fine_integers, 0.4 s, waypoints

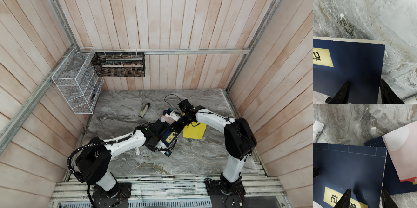R 330 -47 77, 6 53 -85, 77 -56 -30, 47. L 234 56 67, 24 -22 -94, -69 65 -33, 47. Camera -126 63 876, 64 -1 -77, -2 -100 -1
32965,-4696,7684,-23887,-11041,-3907,4713,23449,5636,6665,-11733,27249,-4541,4726

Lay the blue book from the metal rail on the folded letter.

34869,-5396,6316,-23613,-11036,-3123,4676,27139,3502,7009,-11397,27174,-5209,4729
